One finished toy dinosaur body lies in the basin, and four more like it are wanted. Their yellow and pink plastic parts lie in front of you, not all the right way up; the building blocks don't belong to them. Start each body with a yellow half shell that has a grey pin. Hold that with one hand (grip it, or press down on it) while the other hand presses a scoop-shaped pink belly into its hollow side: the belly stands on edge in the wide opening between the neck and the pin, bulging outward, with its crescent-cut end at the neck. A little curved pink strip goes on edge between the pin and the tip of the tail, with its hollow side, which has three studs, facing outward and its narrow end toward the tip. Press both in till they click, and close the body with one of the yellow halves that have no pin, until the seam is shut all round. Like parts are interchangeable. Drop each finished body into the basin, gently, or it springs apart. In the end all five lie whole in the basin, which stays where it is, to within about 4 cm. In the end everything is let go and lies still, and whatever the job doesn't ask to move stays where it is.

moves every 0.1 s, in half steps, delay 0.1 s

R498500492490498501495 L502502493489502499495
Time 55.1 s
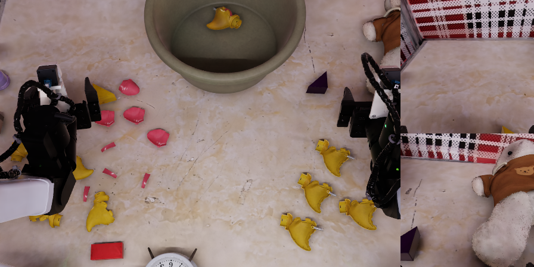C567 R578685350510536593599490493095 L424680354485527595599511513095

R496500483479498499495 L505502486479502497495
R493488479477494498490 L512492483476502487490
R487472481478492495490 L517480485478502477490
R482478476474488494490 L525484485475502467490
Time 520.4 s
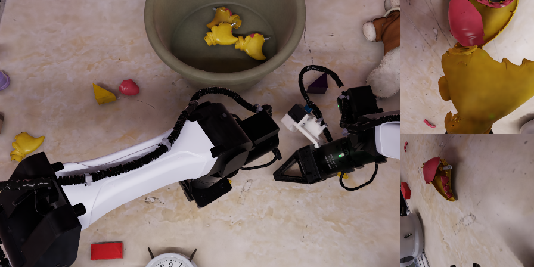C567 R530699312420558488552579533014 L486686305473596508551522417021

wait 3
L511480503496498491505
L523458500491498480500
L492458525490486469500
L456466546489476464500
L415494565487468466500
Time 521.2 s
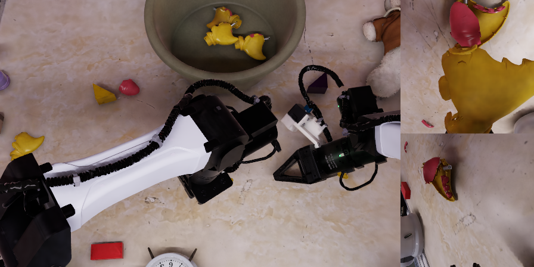C567 R530699312420558488552579533014 L486682306480598506556516418021

L407522567486470468500
L417546564489478472500
L425556570493484471500
L428562574498490476500
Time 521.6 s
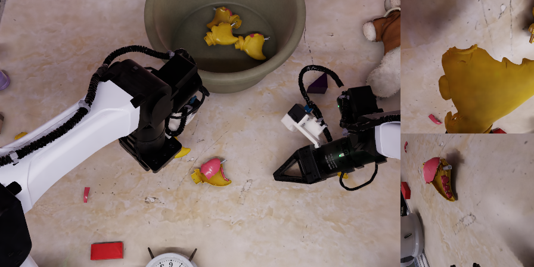C567 R530699312420558488552579533014 L466684316490599496573505432021

L426568576503494481500
L444574564502500485500
L459580551499504490500
L485580537496506491500
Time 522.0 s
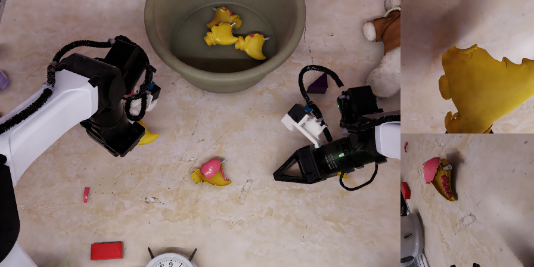C567 R530699312420558488552579533014 L451693325495600495579501439021

L499576527494506491500
L509564518494506493500
L514554513494504493500
L512544507494504493500
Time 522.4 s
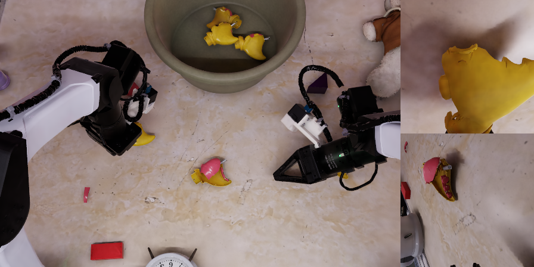C567 R530699312420558488552579533014 L449702328495600492578499438021

L511536503494502493500
L511530501496502493500
L508526500496502493500
L508524500496502493500
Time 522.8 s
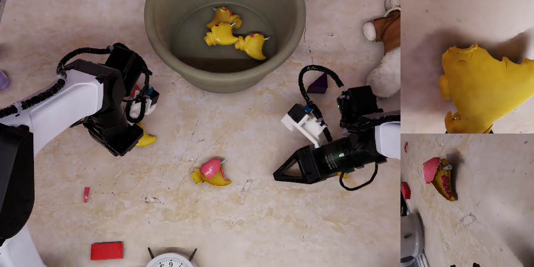C567 R530699312420558488552579533014 L449705329495600492578499437021

L511520501496502493500
L511520501496502493500
L509520502496502493500
L507518502497502495500
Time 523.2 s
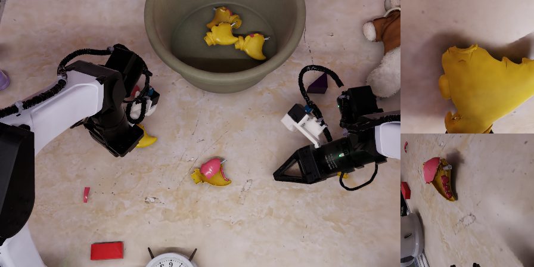C567 R530699312420558488552579533014 L450705329496600492578498437021

L504512501
L502506500
hold
hold
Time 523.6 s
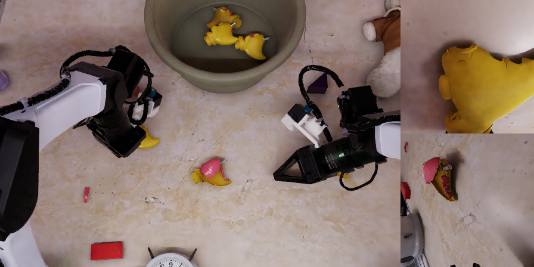C567 R530699312420558488552579533014 L451707329498600490577496436021

hold
hold
L498500500498500500516
L498500500498500500516
L498498500498500500511
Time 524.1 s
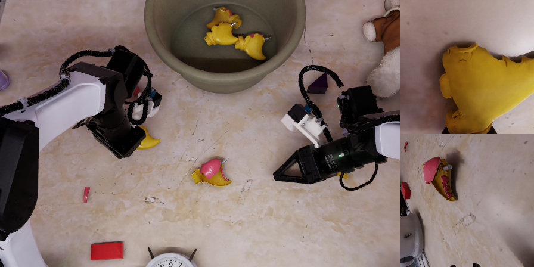C567 R530699312420558488552579533014 L451708329498599490577495437031

hold
hold
L500496500
L498470499502496500500
L493446498506492499500
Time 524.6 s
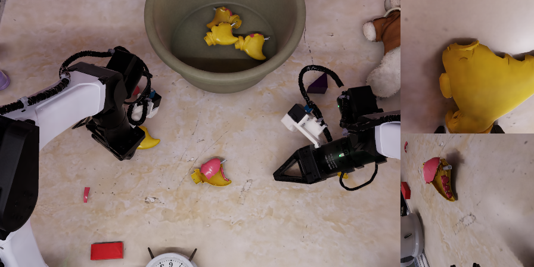C567 R530699312420558488552579533014 L450708328497599489577495437037

L473422490517474494500
L455402485529458491500
L437402472534444487500
L429418464534438487500
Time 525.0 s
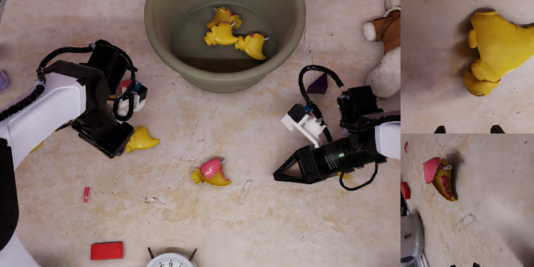C567 R530699312420558488552579533014 L445698327501600497584498446037

L428438458532436488500
L426448459532434488500
L437456471530442488500
L447464478529450491500
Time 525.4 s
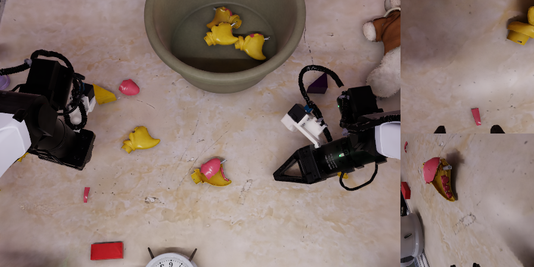C567 R530699312420558488552579533014 L432687318504599512597499475037

L471480493521468493500
L490492501514482497500
L500496508510492498500
L502496510508496498500
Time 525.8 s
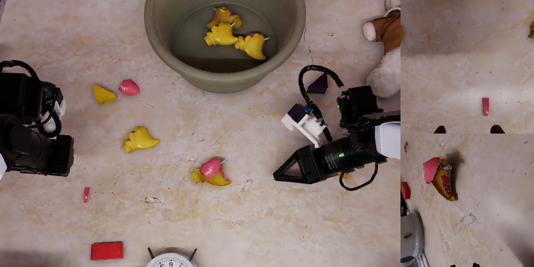C567 R530699312420558488552579533014 L427684315504598519600498491037

L502496510508496498500
L502496510508496498500
L500498508508498500500
L501496506506498500500
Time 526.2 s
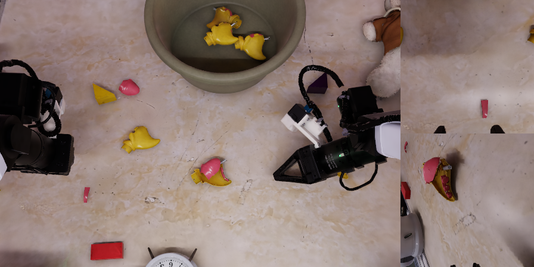C567 R530699312420558488552579533014 L427684316505598521600497492037

L501496504
L501496504
hold
hold
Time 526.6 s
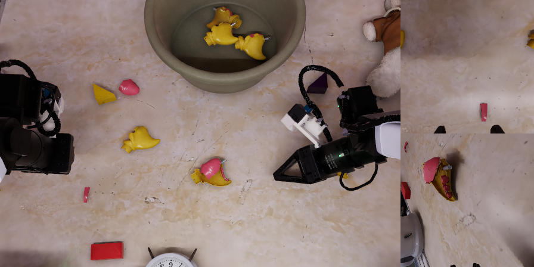C567 R530699312420558488552579533014 L427684316505597523600497493037

hold
R507484478490498492533
R516468457477496483533
R517452461487486472517
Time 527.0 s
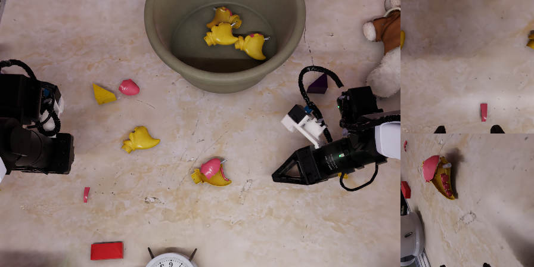C567 R530698310420559487553579531038 L427684316505597523600497493037

R513442476502474467500
R505448486514458459500
R503456487519446454500
R498466490525434450500
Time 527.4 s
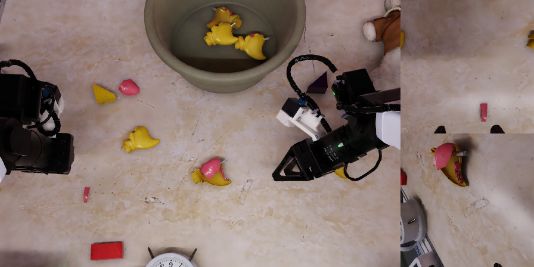C567 R530690310432570480559569541046 L427684316505597523600497493037

R494474493526426448500
R491488496526420446500
R491500496523416445500
R492504500523414445500
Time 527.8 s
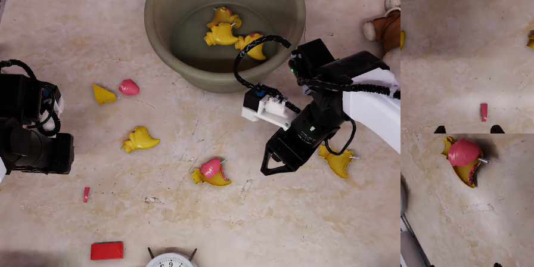C567 R523683312457587474551546573046 L427684316505597523600497493037

R493504504523412445500
R492506508523410445500
R490508511523410445500
R487512514523408445500
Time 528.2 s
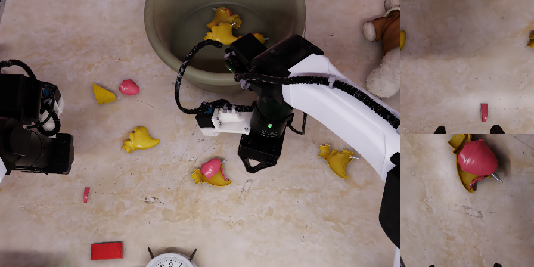C567 R515683315489597477520524595046 L427684316504597523600497493037

R485514516523408445500
R483516521523406445500
R480516526525406444500
R469522524524410449500
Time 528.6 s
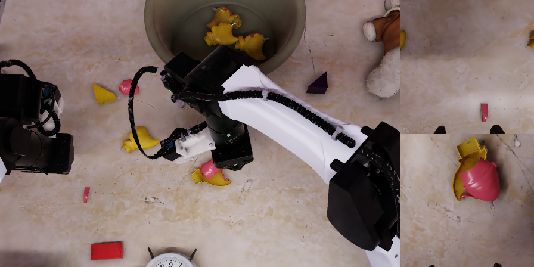C567 R506686317517598493478510597046 L427684316504597523600497493037

R462526522523412453500
R463536509514424459500
R465544499508434465500
R485538500503458472500
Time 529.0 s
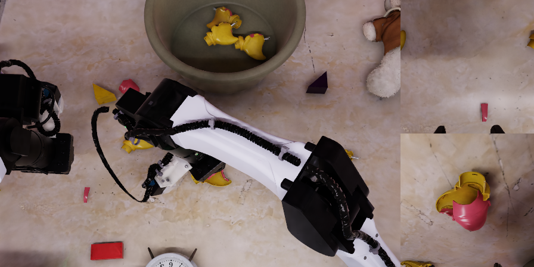C567 R497691317533593514442509581046 L427684316504597523600497494037

R502528501501474479500
R512514507502488485500
R512506507503492489500
R514506507501496489500
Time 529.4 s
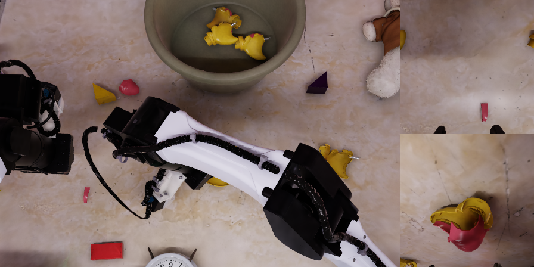C567 R495695316536591518432512573046 L427684316504597523600497494037

R514508505501496489500
R515508502501496489500
R515506502501496489500
R513508503499498490500
